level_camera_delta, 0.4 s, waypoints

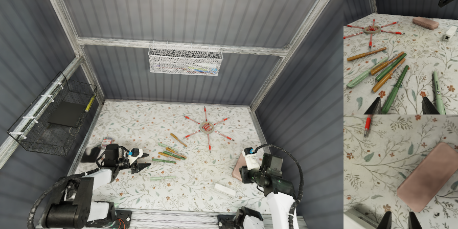R 367 744 265, -5 85 53, 99 0 10, 21. L -108 774 326, 93 24 27, 28 0 -96, 50. Camera 871, 2 77 63, 100 -2 0

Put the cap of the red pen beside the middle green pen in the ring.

done
